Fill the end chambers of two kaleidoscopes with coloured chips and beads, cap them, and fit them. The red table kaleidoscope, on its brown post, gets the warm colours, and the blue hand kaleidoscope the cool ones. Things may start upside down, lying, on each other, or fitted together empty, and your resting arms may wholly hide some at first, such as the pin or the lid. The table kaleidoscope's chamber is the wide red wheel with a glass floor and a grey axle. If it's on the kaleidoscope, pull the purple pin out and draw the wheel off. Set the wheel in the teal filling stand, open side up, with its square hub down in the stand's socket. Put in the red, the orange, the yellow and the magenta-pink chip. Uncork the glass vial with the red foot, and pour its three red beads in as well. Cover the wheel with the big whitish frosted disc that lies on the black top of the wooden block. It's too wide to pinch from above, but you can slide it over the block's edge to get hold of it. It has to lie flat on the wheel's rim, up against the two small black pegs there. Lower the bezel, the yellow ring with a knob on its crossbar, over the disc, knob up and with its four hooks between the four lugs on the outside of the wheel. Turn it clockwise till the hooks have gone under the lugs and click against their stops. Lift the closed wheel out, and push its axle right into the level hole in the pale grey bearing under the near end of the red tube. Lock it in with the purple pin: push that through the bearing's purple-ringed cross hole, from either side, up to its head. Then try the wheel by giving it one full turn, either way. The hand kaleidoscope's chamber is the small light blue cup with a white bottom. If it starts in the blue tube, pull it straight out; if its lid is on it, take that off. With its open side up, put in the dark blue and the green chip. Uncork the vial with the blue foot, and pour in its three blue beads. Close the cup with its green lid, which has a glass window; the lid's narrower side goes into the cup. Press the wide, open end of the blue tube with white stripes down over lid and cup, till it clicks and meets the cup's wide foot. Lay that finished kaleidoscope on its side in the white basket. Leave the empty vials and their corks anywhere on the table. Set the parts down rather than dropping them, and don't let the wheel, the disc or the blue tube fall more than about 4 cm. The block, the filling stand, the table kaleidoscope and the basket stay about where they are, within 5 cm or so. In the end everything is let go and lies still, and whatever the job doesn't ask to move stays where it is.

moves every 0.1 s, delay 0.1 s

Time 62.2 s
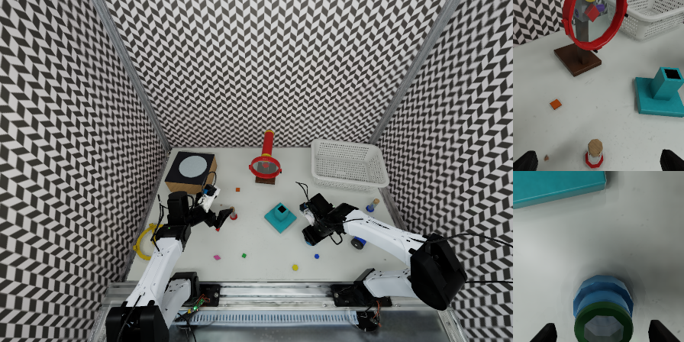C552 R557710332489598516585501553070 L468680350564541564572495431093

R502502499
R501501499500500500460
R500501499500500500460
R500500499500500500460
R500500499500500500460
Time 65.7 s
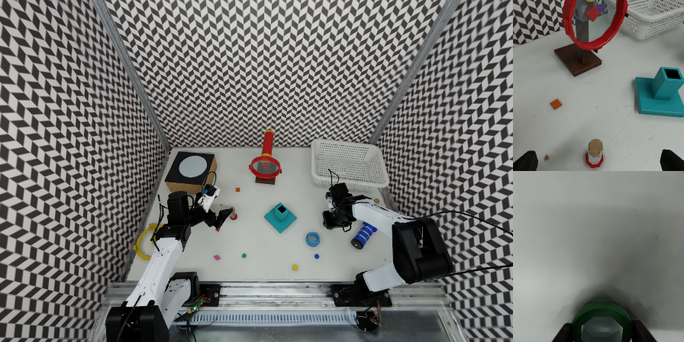C552 R580718348497599517600502510044 L468680350564541564572495431093

hold
hold
R501500501501500500516
R501500500501500500516
R500500500500500500515
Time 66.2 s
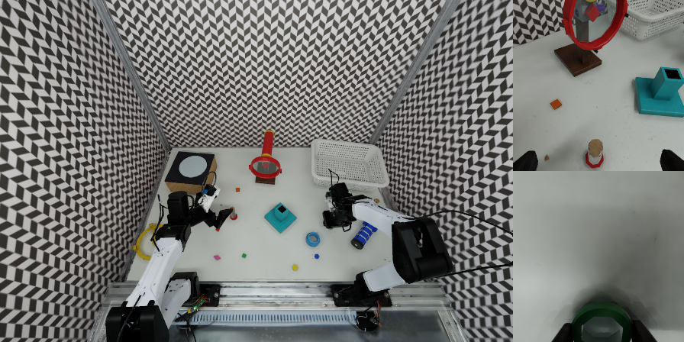C552 R581719348497598518600501509058 L468680350564541564572495431093

R499499498
R499499498
R498499498
R500492490497499500500
R501485483494499499500
R499470479495499499500
R497455479497498499500
R486450471499496499496
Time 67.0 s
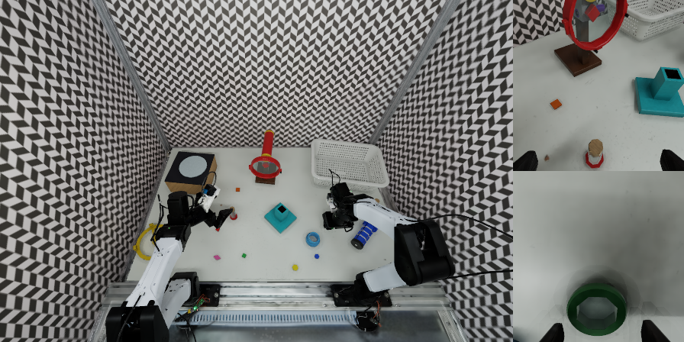C552 R581715345498599514600500509059 L468680350564541564572495431093

R475453459497494499500
R466470445495492499493
R465482439493493500495
R470497441493496499495
R475509444492498499500
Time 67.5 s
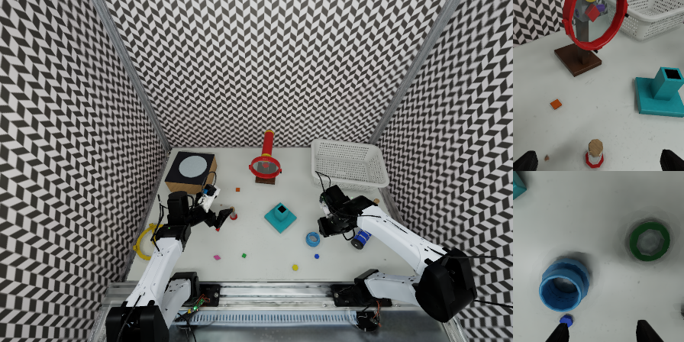C552 R566700329495599513597502524050 L468680350564541564572495431093

R484515453493500497500
R488514463494502498500
R493509476497503499500
R496506483498503499500
R499503490
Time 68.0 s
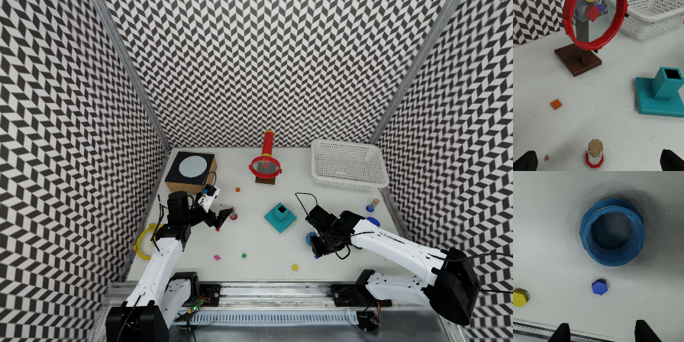C552 R561705315497600505596501527049 L468680350564541564572495431093

R500501494
R501500496
R501500497
R501500497
R501500497
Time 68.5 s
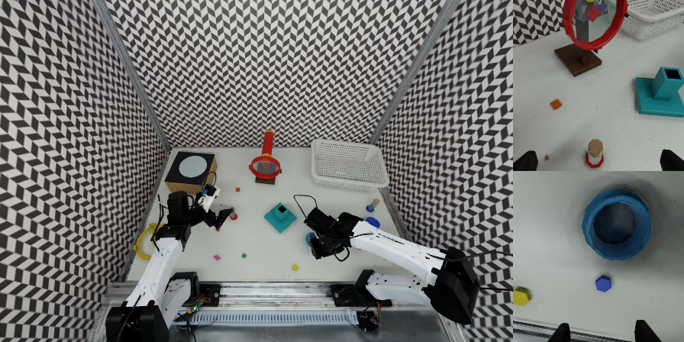C552 R560706314498600505597501525049 L468680350564541564572495431093

R501500498
hold
hold
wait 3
R499503502501493501495
R497506505503486502495
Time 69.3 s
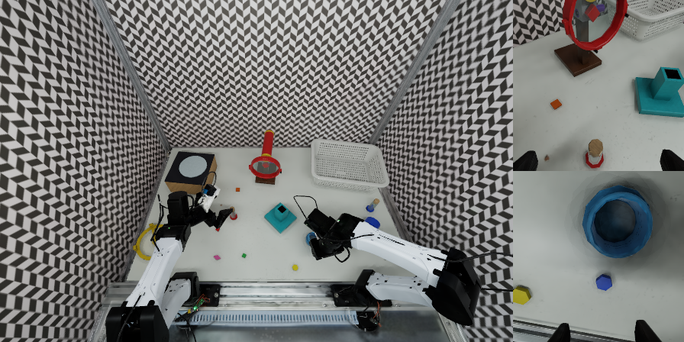C552 R560706313498600505597501526047 L468680350564541564572495431093

R497517505503481502494
R497525506503479502500
R497528505502484501500
R496528507501490501500
R495523507501494502500
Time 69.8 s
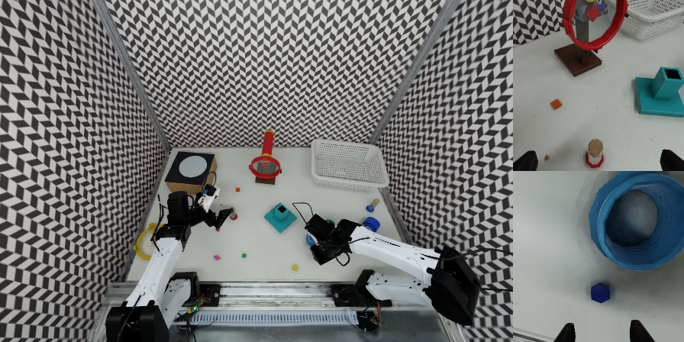C552 R562715312498600504590500544042 L468680350564541564572495431093

R496519506500497502500
R495511506501498502500
R495506506
R495503505
R496502504
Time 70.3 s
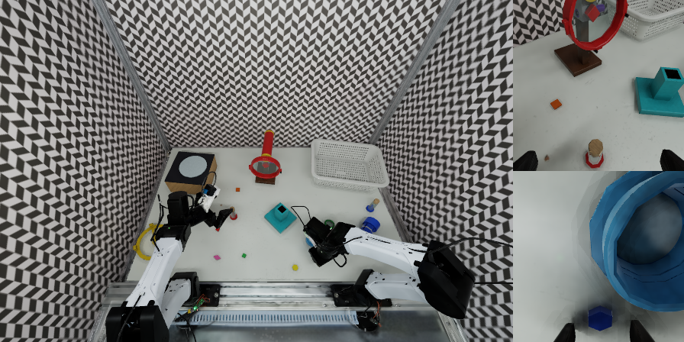C552 R561719313498600505589500546042 L468680350564541564572495431093

R497503503
R498504503
R498504502
R499503501
hold
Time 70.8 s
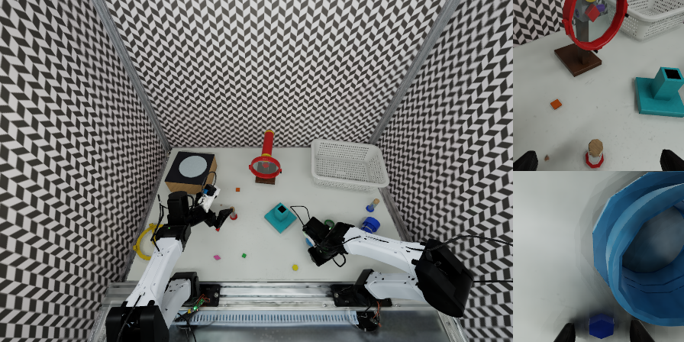C552 R561720313498600505589500546042 L468680350564541564572495431093

hold
R499501501499500501460
R499501501499500501460
R499500500499500501480
R500500499500500500485
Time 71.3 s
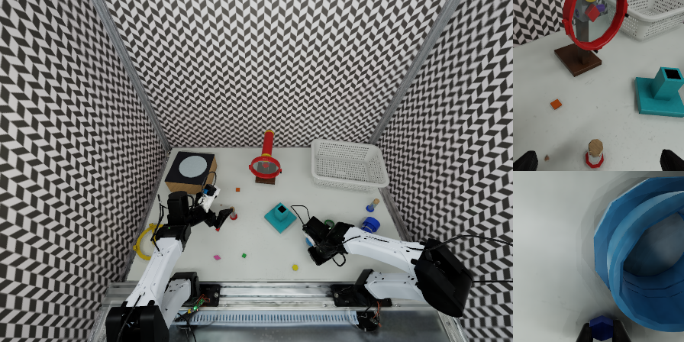C552 R561720314497600505589501546016 L468680350564541564572495431093

R500500500500500500485
R500500500500500500485
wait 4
R505494495498500498490
R509487491496500496490
R509471493496501496490
R506456499497503497490
R496440517502506502490
R492435527504509504490
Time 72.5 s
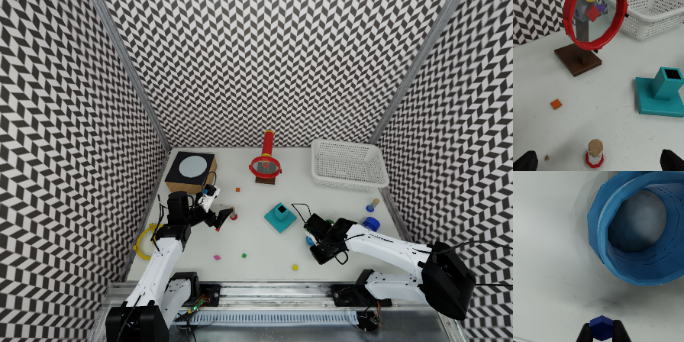C552 R561711315499600503590500545016 L468680350564541564572495431093

R493453534503514503490
R496474537501517501490
R501499528498516498490
R502509521497514498490
R499506515500510500490
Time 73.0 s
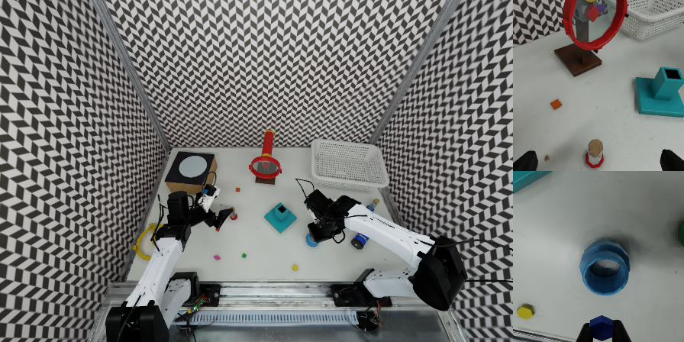C552 R560702327499600504596500528016 L468680350564541564572495431093

R497502514502508501490
R496498511503505501490
R497496509503504501490
R497495507503503501490
R498494507503502501490
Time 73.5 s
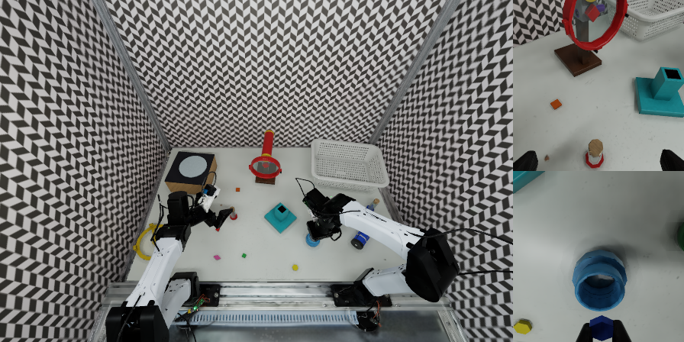C552 R560704329499600503597500524016 L468680350564541564572495431093

R498494507503502501490
R498494506502502501490
R498494506502502501490
R499495505
R500498502
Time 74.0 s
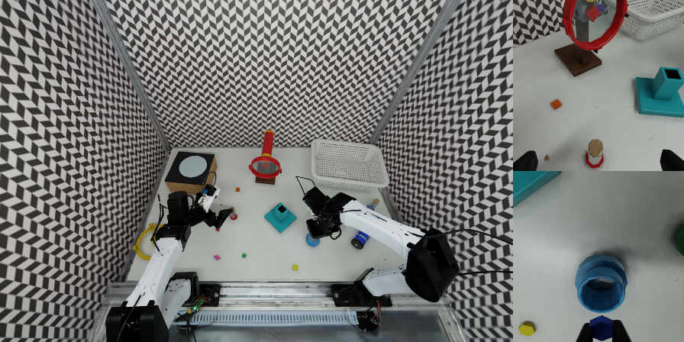C552 R559703330498600505597501522016 L468680350564541564572495431093

hold
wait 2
R499504501501500501490
R497509503
R498516502
R500524499
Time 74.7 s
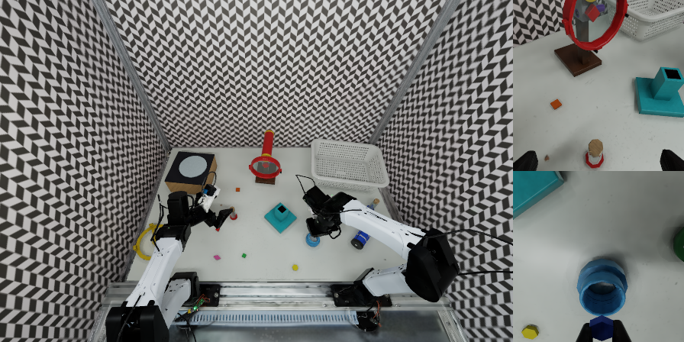C552 R558703332497600507598501522016 L468680350564541564572495431093

R503525495
R503522495498500499490
R502514498
R501510498
R502508497
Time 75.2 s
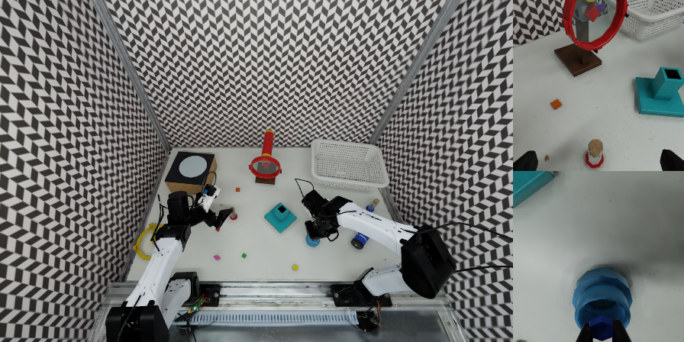C552 R559709332497600507598501521016 L468680350564541564572495431093

R502507495
R503507495498500499514
R503507495498500499508
R503506495498500499506
R501504497
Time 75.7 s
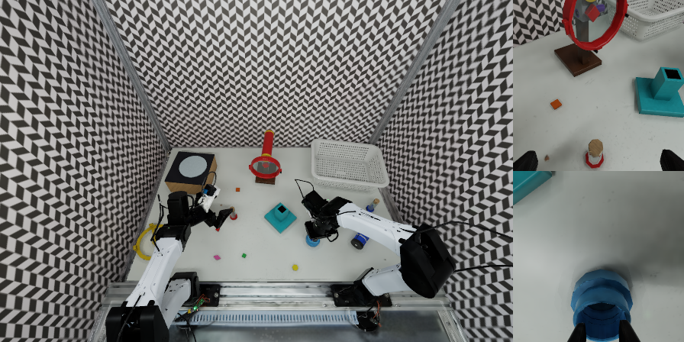C552 R559710331498600506598501521025 L468680350564541564572495431093

hold
hold
hold
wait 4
R500490499 L503498511507502505500
R500480498 L505495523513504510500
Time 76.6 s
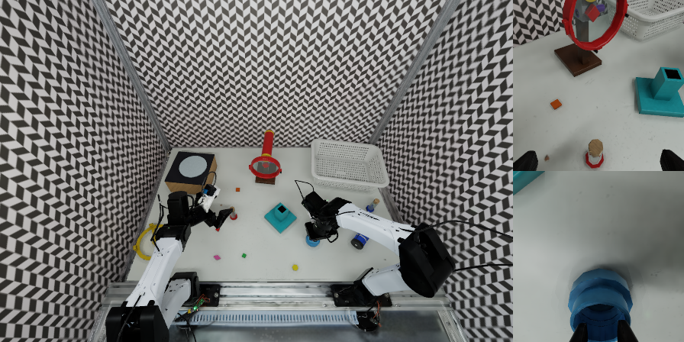C552 R559711331498600505598500521024 L468680350564541565572495431093

R480473497503491503500 L509496534518508516500
R458468498508483507500 L512494540522511520500
R433475490510472510505 L511492537523511520500
R421484484511465512505 L510493532521510518500
R414492482511461512506 L506494522517507514500
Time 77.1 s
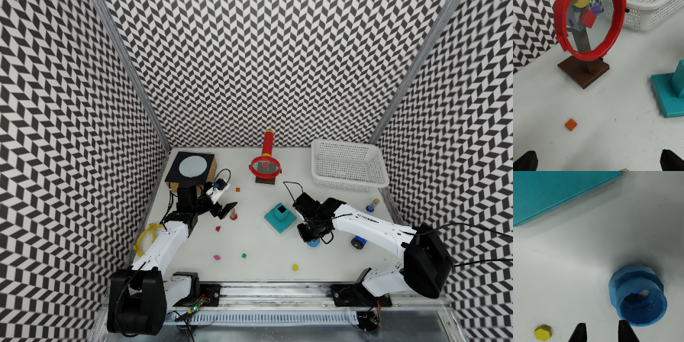C552 R544705326492599509590503543028 L472681363565542563561521424093

R411496482511460512500 L504494516513505510500
R408496484511459513506 L501495509509503507500
R406494483512458514500 L500496506506502504500
R413493485511461514505 L500497503503501503500
R419492485510463513500 L501498502
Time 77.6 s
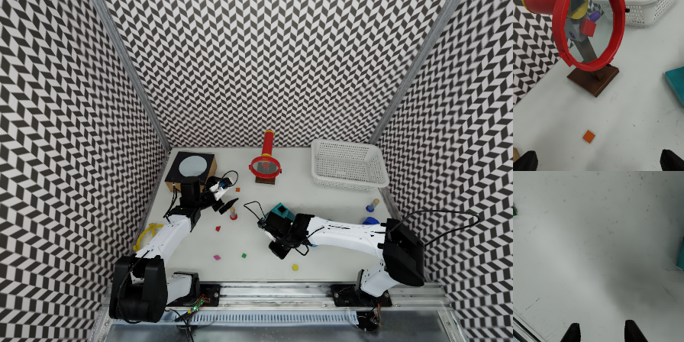C552 R512708317477597510556505582035 L473681366564541565555533424093

R434492489509469511500 L500498502
R444491491508473510500
R459490493506480508500
R469490495505485507500
R478490496503490506500 L500502499
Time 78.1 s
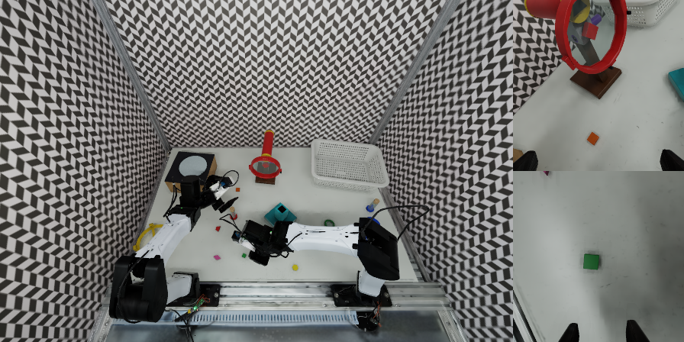C552 R496708313468594509531501595036 L473680367564541565555536424093

R483491497502493505500 L501502499
R485491498501495504500
R486491498501496504500
R487491498501496504500
R488492497501496504500
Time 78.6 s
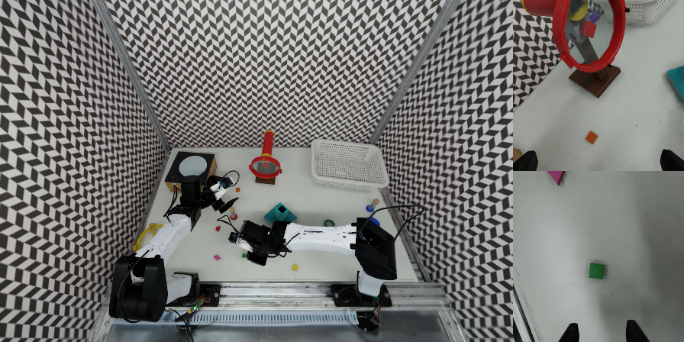C552 R494708313467594509528501596036 L473680367564542565555535424093

R489493497501497504500
R492496498501498503500
R496498500
R498499501
hold
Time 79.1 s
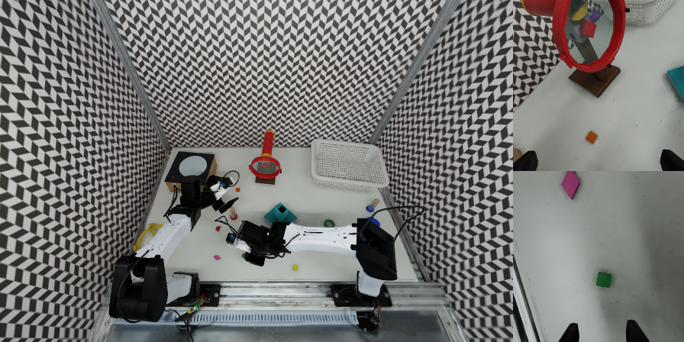C552 R491706312464593509525501597036 L473680367564542565555535424093

hold
hold
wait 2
R497502502500507500500
R494504504501515501500
R489513505501519501500
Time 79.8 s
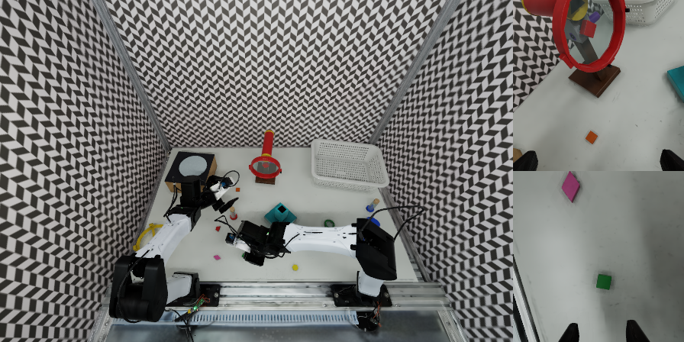C552 R490707312463593509528501596036 L473680367564542565555535424093

R487521504500521501500
R489524507500516501500
R491523509501512501500
R494516510501508501500
R497513509501505500500
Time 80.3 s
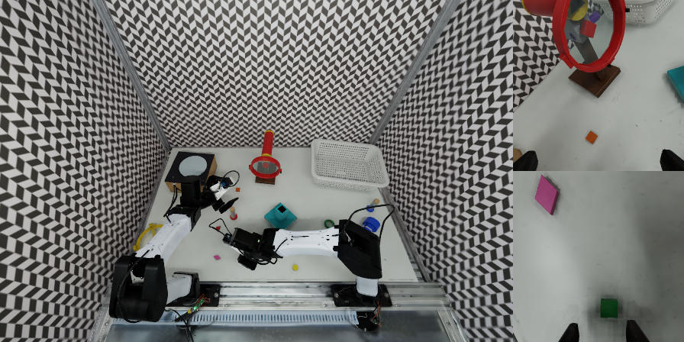C552 R486715313466593513541502591036 L473680367564542565555535424093

R499508507501504500500
R501503506502504500500
R501500506502503500500
R502500506502503500500
R502501506501503500500
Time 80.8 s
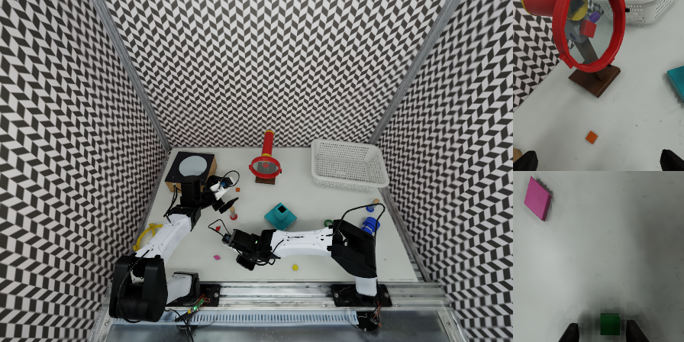C552 R485717313465593514542502591036 L473680367564542565555535424093

R502502506501503500500
R503505505501503500500
R504507503
R505508503
R506508503501502498500
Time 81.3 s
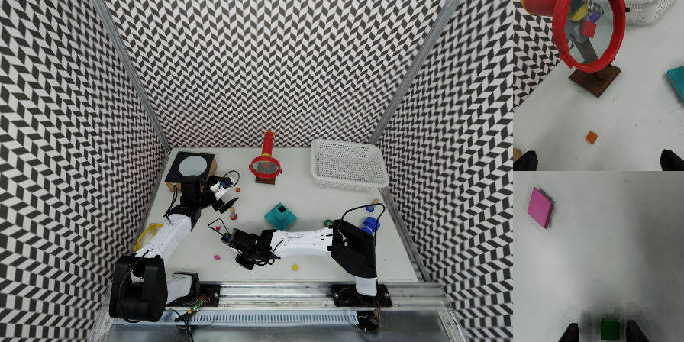C552 R484717314463592515542502591036 L473680367564542565555535424093

R508509502500502497500
R509509502500502497500
R509508502500502497463
R508507501500502497463
R505505501500501498484
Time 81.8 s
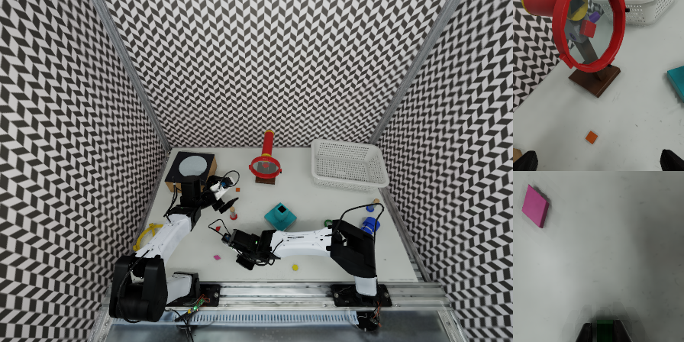C552 R484718314464592516543501590000 L473680367564542565555535424093

R505505500
R505505500
R505504500
R505504499
R505504499
R505504500
R505504499
R505504499
R505504500
R505504499
R505504499
R505504499500500498537
R505504500500501498537
R505504499499500498524
R506504499
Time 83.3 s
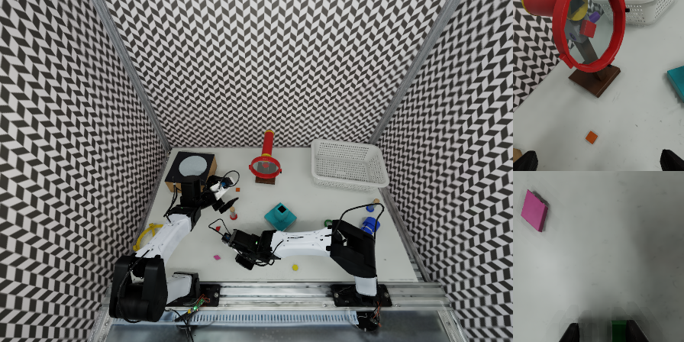C552 R484718314463591516544502590036 L473680367564542565555535424093

R506504499
R505504499
R512494495499500496500
R518484490498500495500
R522473490498495496500
R522462491498491498500
R514460496500486501500
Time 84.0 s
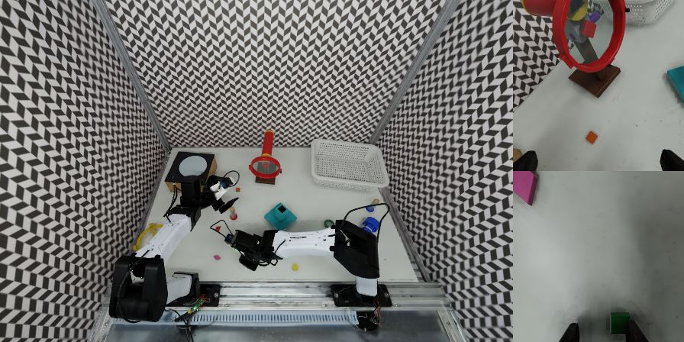C552 R490718313470594515543500590036 L473680367564542565555535424093

R502461501501482505500
R496469501502483506500
R493474500502485506500
R490475498501489507500
R488475498501492508500
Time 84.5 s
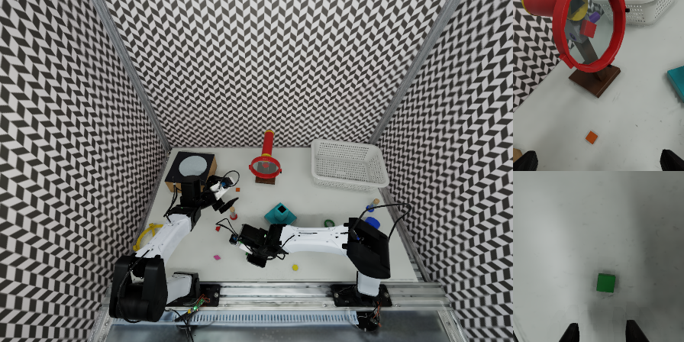C552 R496713313473596510531499595036 L473680367564542565555535424093

R487474499501495509500
R486474500501496509500
R486474500501497509500
R486474500501497509500
R486476501502497509500
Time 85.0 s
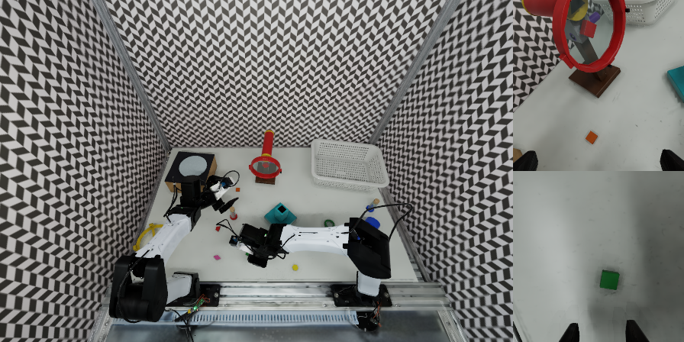C552 R496712313471595508527499596036 L473680367564542565555535424093

R488481501501498507500
R490489501501499505500
R493496501
R497500501
R498501500
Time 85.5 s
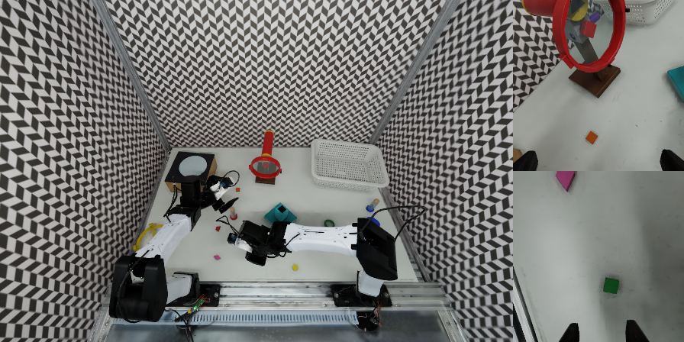C552 R493707313465593509525500597036 L473680367564542565555535424093

hold
hold
hold
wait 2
R499504503501507501500
R497506506502514502500
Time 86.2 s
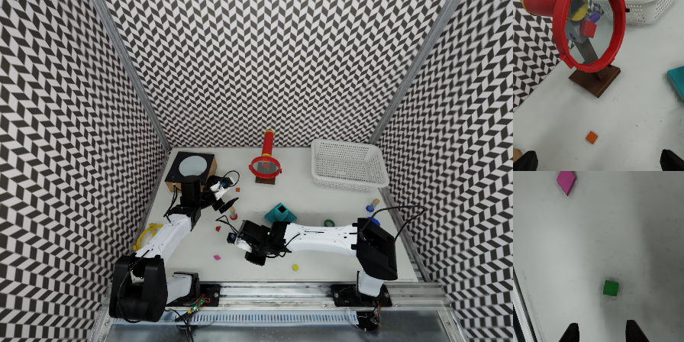C552 R492706313464593509525500597036 L473680367564542565555535424093

R495515508501519502500
R496526507499521501500
R498535505498515498500
R500540503498510496500
R502535502499506495500
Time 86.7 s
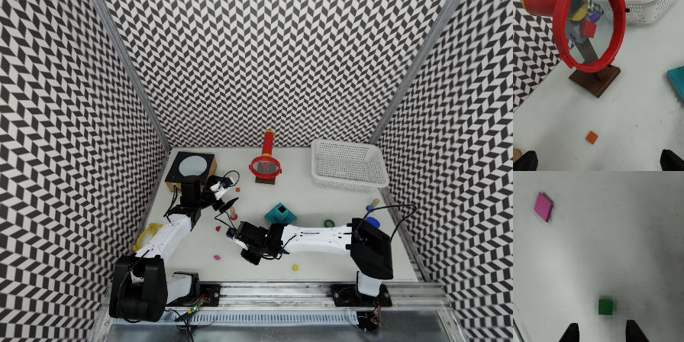C552 R489711316463592515542502591036 L473680367564542565555535424093

R503528502500504496500
R504520501500503497500
R506517500500502497500
R507516499500502496500
R508516499500502495500
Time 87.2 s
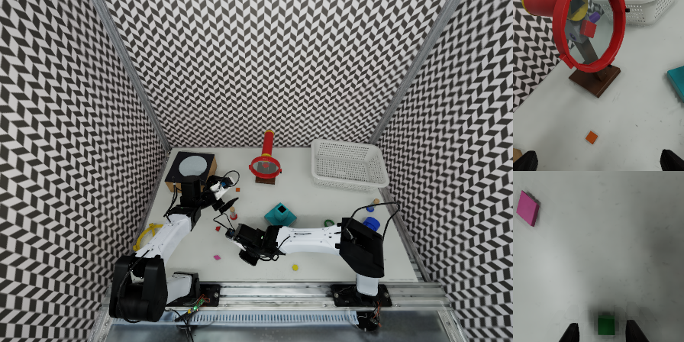C552 R487714317462591516544502590036 L473680367564542565555535424093

R508517499500502496500
R507518499500502496500
R508519499500501496500
R505515499500501497500
R503508499
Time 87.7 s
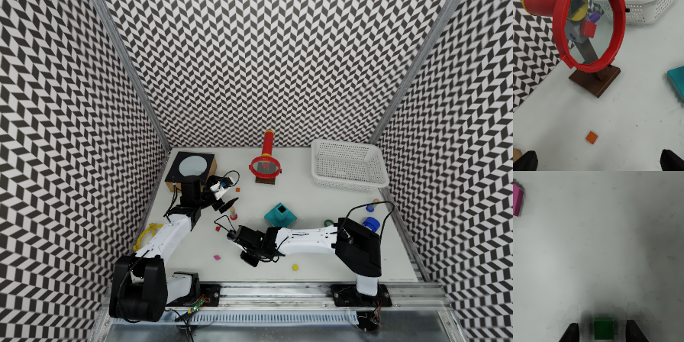C552 R489718317465592516545502589036 L473680367564542565555535424093

R501505499
R502505499
R502505499
R503505499500500498464
R503505499500500498464
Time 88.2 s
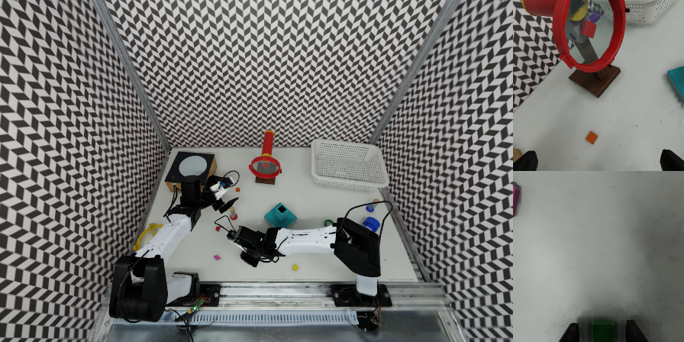C552 R489718317465592517546501589016 L473680367564542565555535424093

R503505499500500498484
R503504498500500498487
R503504498500500498487
R503504499500500498487
R503504499
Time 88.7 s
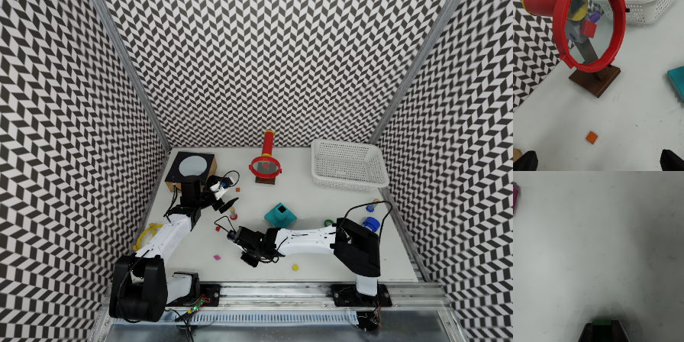C552 R489718317465592517546501589014 L473680367564542565555535424093

R503504499
R503504498
R503504499
R503504499
R502503499
R502503499
R502503499
R505497498499500498490
R507490497498500497490
R517479504498502497490
R525468512499504499490
R544462524499509500490
R556457534500512502490
R562456537501514505490
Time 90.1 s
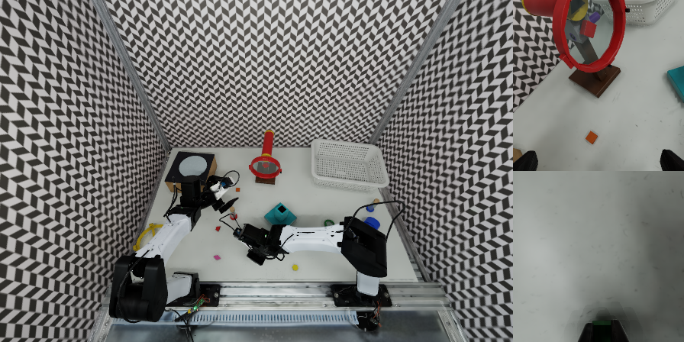C552 R502715321473595518553499585014 L473680367564542565555535424093

R563460533502514505490
R565467524502513505490
R566472519502513505490
R568476513503513505490
R568478509503513505490
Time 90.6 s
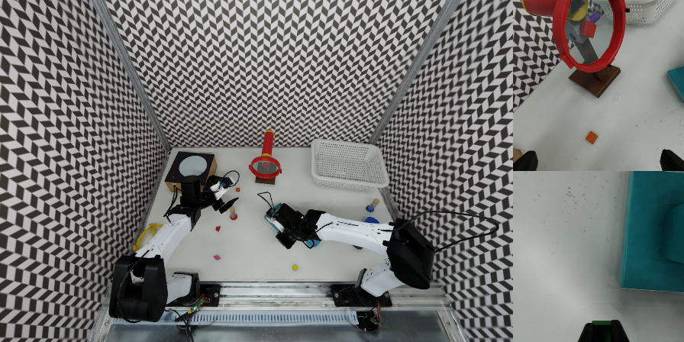C552 R532708332478595524571498570014 L473680367564542565555535424093

R561483504503512505490
R555486500503511505490
R542489498503509505490
R533490497503507504490
R520489500504504504490
